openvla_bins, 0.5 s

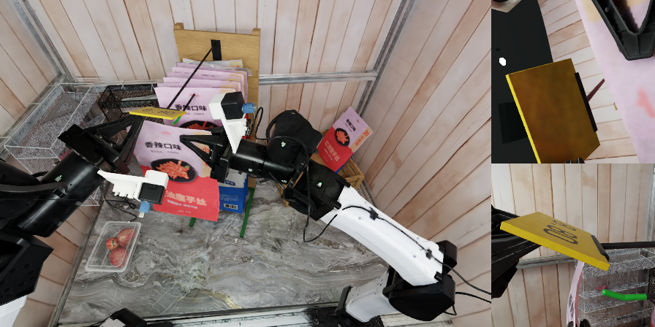R -105 -45 430, -96 -29 3, 23 -70 67, 3. L -179 -67 382, 54 -76 37, -22 30 93, 2. Camera 858, -1 -66 -75

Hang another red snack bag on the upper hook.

128 128 128 127 129 128 0 128 128 128 128 128 128 5
